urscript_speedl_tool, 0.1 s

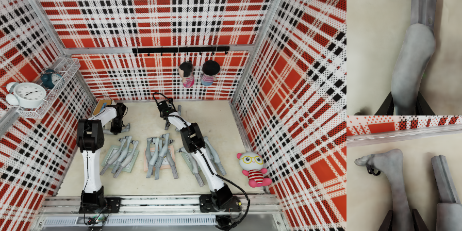R -34 857 736, 10 70 71, 99 1 -15, 28. L -420 862 570, -37 93 -1, -13 -4 99, 26. Camera 876, -1 77 64, 100 2 0

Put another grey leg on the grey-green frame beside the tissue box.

speedl(in_tool([0.000, 0.000, 0.000, 0.00, 0.00, 0.00]), a=5) # right
rq_move(239) # right
speedl(in_tool([-0.004, -0.017, 0.016, 0.12, 0.02, 0.05]), a=5) # left
rq_move(145) # left
